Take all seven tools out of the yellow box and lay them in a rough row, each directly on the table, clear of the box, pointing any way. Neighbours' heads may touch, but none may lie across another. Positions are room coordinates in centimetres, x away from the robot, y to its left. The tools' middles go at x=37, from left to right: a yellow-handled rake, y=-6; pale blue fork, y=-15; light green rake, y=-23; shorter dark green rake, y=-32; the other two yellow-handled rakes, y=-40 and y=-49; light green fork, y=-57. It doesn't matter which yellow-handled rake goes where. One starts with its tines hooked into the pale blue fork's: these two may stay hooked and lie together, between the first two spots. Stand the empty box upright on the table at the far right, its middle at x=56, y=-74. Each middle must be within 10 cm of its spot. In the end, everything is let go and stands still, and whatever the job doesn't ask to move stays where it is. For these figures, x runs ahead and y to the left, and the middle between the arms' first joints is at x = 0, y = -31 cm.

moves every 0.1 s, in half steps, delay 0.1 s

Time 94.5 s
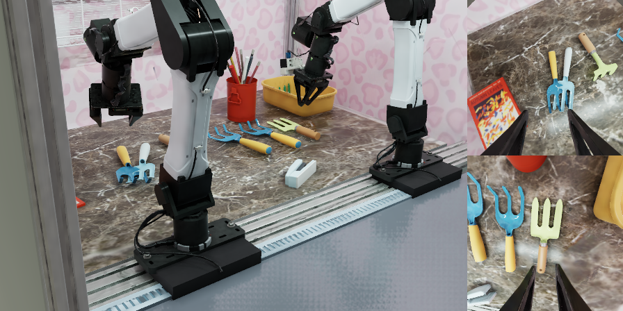C524 R551619620481598511572506569031 L435605534482583552597506525058

R524468621539492488500
R521466622539492488500
R520466620537492489500
R521466622537492489500
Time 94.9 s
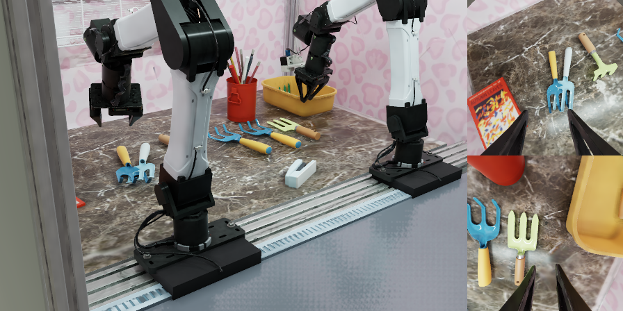C524 R553619632486597520570495572031 L435605534482583552597506525058

R521466622537492489500
R523464623536494488500
R521462622536494488500
R522460617536494488500
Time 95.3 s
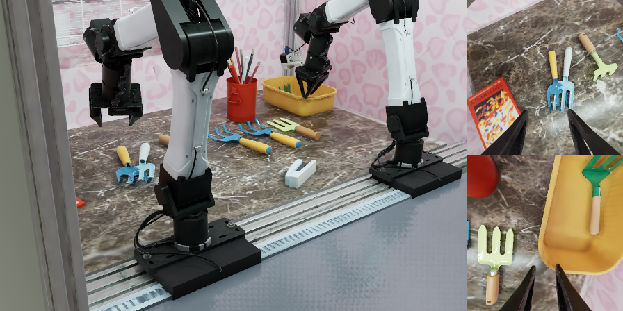C524 R556620646491595530566484573031 L435605534482583552597506525058

R520460592530496492500
R518460582529496493500
R516460578528498495500
R516460578528498495500
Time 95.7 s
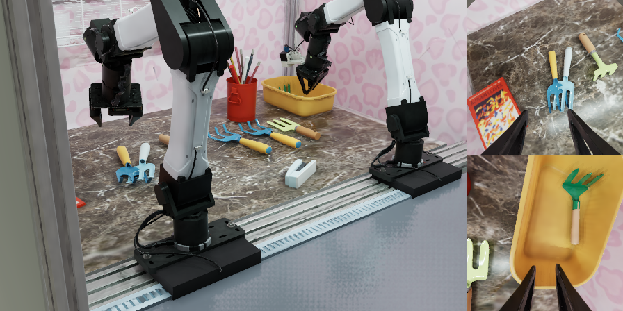C524 R558620657494592538562474574031 L435605534482583552597506525058

R515462567524500496500
R513460560524500496500
R512460557521500497500
R511458559523502498500
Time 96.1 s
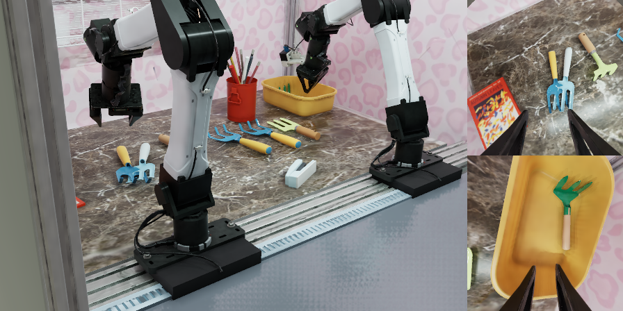C524 R559620662496591541560470574031 L435605534482583552597506525058

R512458557523502498500
R513460550520502498500
R513460550520502498500
R513460553520502498500
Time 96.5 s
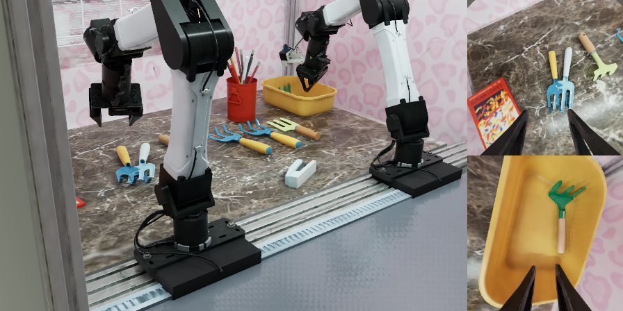C524 R559620665496590543559467574031 L435605534482583552597506525058

R513460550518504500500
R511460543518504500500
R509460539517504501500
R509460536517504501500
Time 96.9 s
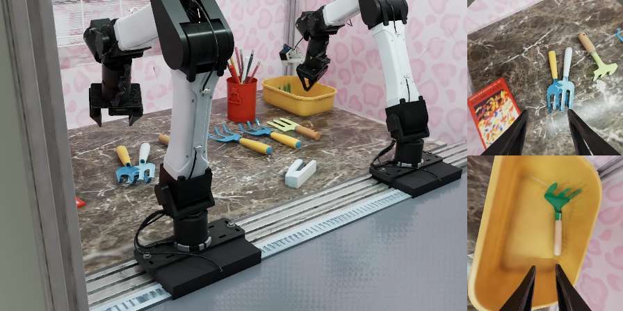C524 R560620667497590544559466573031 L435605534482583552597506525058

R510460535517504501500
R509460533516504500500
R508464530514504502500
R503472521510502501500
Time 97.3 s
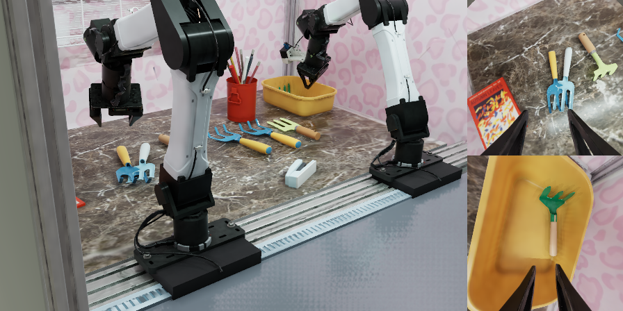C524 R560618669497588548559463572031 L435605534482583552597506525058

R502484510
R502492501
R500494500
R500494497
